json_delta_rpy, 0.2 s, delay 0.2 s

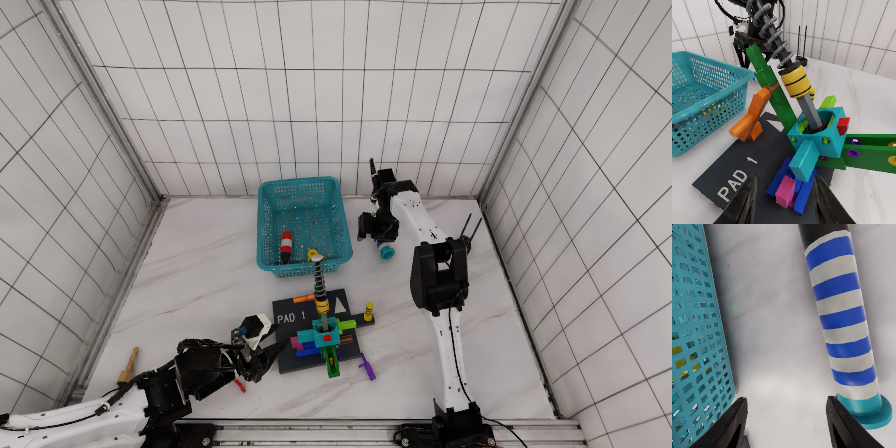R 506 -162 78, 17 25 -95, 4 -97 -25, 57. L 181 63 148, 62 -74 -27, -76 -65 0, 38. Camera -123 -60 886, 65 0 -76, 0 -100 0

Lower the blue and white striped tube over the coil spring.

{"right": {"position": {"x": 11.7, "y": -3.8, "z": -7.7}, "rotation": {"roll": -2.6, "pitch": -2.8, "yaw": 2.8}, "grip": 0.62}, "left": {"grip": 0.40}}
